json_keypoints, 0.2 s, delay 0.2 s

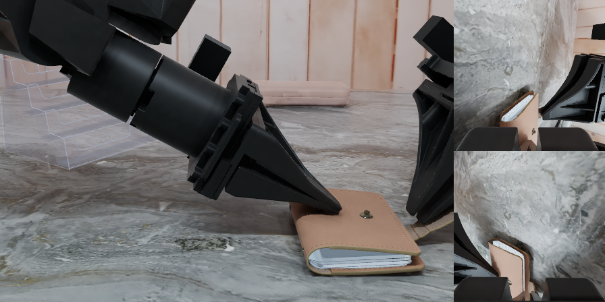R 209 -193 26, -3 64 -77, 1 -77 -64, 7. L 206 -120 30, 3 -87 -48, -1 -48 88, 0. Camera -190 -52 187, 96 0 -29, 0 -100 0
{"right": {"points": [211.9, -269.3, 118.7, 208.7, -182.3, 35.0, 209.0, -203.4, 17.5]}, "left": {"points": [202.3, -15.1, 87.6, 205.4, -124.9, 38.4, 205.6, -115.3, 20.9]}}

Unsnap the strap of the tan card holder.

{"right": {"points": [209.0, -269.5, 116.7, 205.1, -181.1, 34.4, 205.2, -203.7, 15.4]}, "left": {"points": [200.8, -12.4, 82.8, 202.7, -120.5, 29.6, 202.5, -110.2, 12.4]}}
